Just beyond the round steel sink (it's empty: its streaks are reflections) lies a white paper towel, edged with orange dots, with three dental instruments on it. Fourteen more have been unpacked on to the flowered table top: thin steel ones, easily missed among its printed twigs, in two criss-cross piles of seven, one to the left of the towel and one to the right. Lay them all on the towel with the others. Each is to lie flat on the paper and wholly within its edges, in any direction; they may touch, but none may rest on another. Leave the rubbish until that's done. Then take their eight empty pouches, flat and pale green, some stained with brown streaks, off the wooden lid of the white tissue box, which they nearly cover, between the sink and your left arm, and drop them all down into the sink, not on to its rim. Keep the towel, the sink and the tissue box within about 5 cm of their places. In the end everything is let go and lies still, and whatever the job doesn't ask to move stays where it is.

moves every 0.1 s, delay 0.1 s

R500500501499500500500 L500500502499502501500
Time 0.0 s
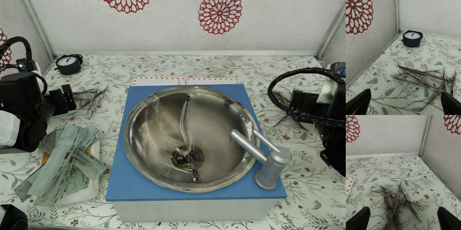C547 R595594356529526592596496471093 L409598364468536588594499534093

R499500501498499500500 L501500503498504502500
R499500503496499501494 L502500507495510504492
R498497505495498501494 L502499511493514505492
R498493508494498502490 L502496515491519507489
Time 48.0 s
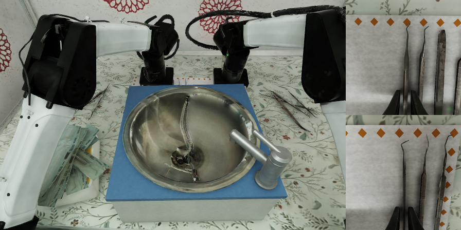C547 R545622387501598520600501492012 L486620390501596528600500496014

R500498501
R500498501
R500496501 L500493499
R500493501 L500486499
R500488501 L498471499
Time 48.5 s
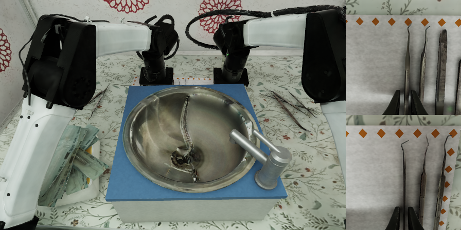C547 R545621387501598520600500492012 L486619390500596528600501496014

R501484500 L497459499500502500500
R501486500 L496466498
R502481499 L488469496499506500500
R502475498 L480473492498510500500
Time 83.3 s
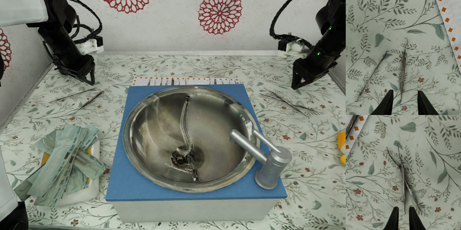C547 R593604376492598516586498551015 L430603385508598519588502453032

R505513488498492503500 L497512495500505498500
R503511492499493503500 L497512495500503498500
R502509497501495503500 L498511496
R500509499501497503500 L500508498
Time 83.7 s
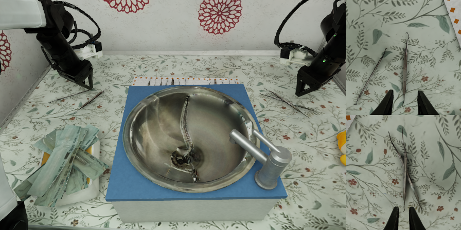C547 R595608372491599512582500557015 L428606384509598518587501450032

R498510500501498504500 L501507499
R497510501501498504500 L501508498
R497511501500498504500 L501508498
R497511500500498504500 L501509497
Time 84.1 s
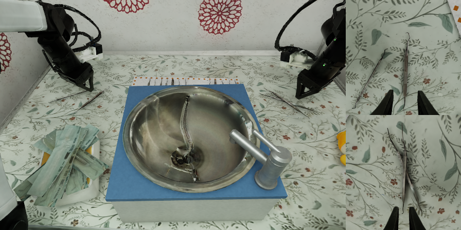C547 R596610372491599513582499558015 L428608384509598519586502449032

R498510500500499504500 L501507497
R497509499499499504500 L501506497
R498507499499499503500 L501504497
R497506500499499503500 L501504496
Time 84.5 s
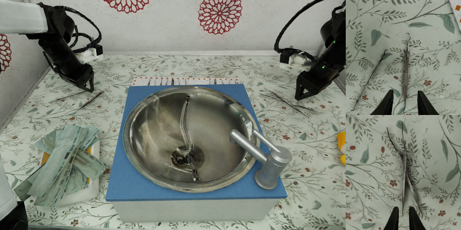C547 R596611372491599514581499558015 L428609384509598520586502449032

R497506499499499504500 L501504496498501498500
R497506499499499504500 L501504496498501498500
R498506499499499503500 L500504496
R498506499 L500504496
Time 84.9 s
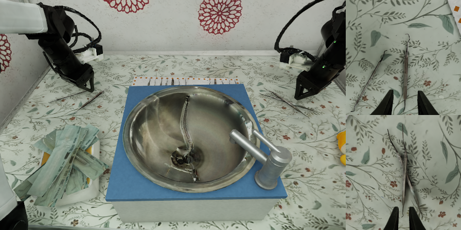C547 R595611372490598515581500558015 L428609384510597520586502449032

R498506498 L500504496
R499506498 L501503497
R499506498 L501503497
R500505499 L500503498
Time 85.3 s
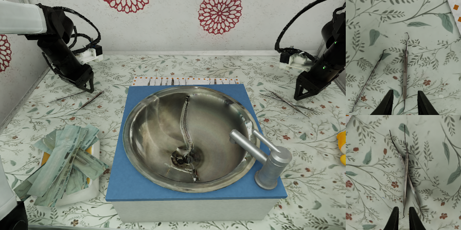C547 R595611372488598515581501559015 L428609384511597520586501449032

R500504500 L500503498
R500503500 L500502499
L500502499
hold
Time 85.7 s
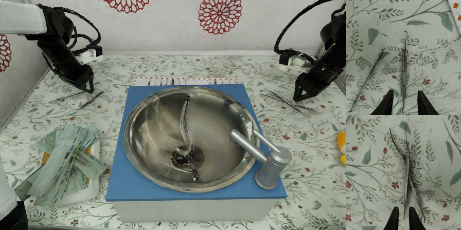C547 R595613372488598513581502559015 L428609384511598519586500449032

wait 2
R501503500500502500500 L500506500
R502507501500503500500 L499510501
R502513501499504501500 L499516502
R503517500499505501500 L498519504
R503518500499505501500 L498519505
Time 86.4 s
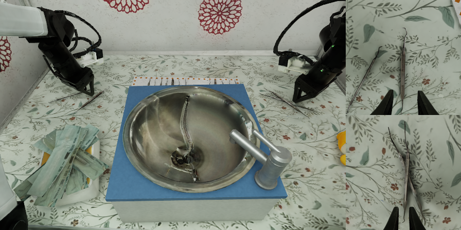C547 R595615372488598513581502558015 L428612382511598517586499449032

R502512500499505501500 L498514506
R502509502500504500500 L498511507
R501508502501503500500 L498510507
R501509501 L498511506
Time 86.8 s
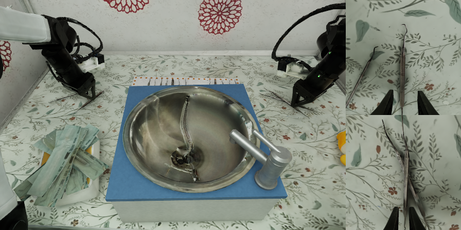C547 R595619372488598513583503556015 L428616382511598517586499449032

R501508500 L498510505
R501508501 L498510505
R501509501 L498511505
R501508500 L498509505
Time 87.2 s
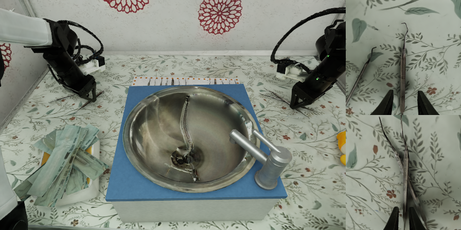C547 R596621372488598513583503556015 L428618383511598517586499449032

R501506500 L498508504
R501503500 L498505504
L499503504
L499503504
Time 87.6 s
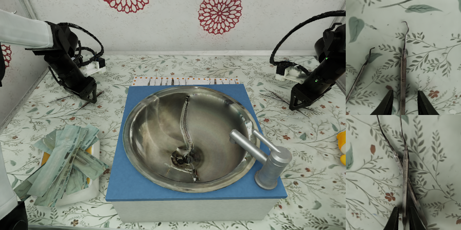C547 R596622372488598514583502556015 L428620383511598517586499449032

L499503504
L499503503
L499503502
hold
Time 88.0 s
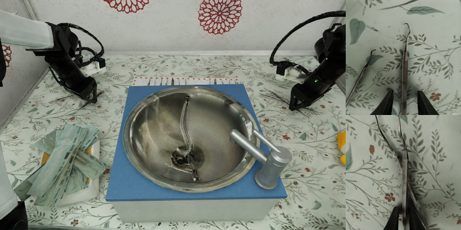C547 R596622372488598514583503555015 L428620383511598518586500449032

hold
hold
hold
hold
R500500500500500500485 L500501500500500500468
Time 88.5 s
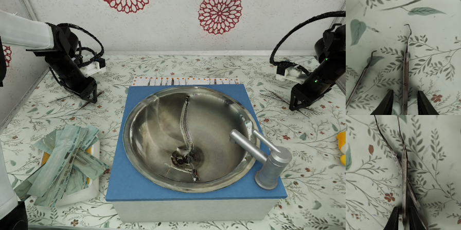C547 R596622372488598513584503555015 L428620384511598519586500449032

R500501500500500500485 L500503500500500500468
R500501500500500500494 L500503500500500500488
R500500500500500500495 L500503500500500500495
R500500500500500500495 L500502499499500500495
